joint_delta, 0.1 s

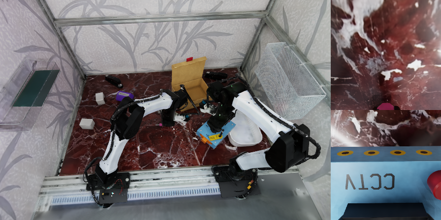R joints 23 75 67 -83 1 -17, 183 -227 159, -1 -1 -100, 64 -77 1, 64. L joints -48 127 98 -64 -8 43, 288 10 26, 6 12 -99, -100 3 -6, 14. Camera -199 32 872, 57 -2 -82, -6 -100 -2

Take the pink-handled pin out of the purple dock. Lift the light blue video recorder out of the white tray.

R500500500501500500458 L504507483480498504517
